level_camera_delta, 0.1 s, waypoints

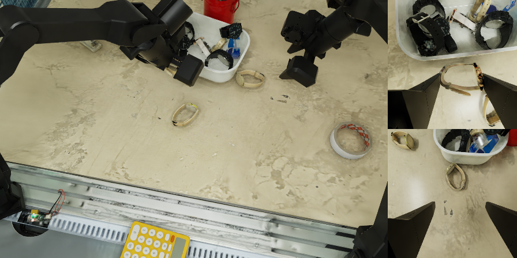R 222 605 493, -40 90 14, 35 1 93, 79. L -55 634 506, 22 90 37, 85 1 -53, 58. Camera 710, 0 89 46, 100 0 0

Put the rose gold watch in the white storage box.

R500500500500499499501 L517458510501502499459
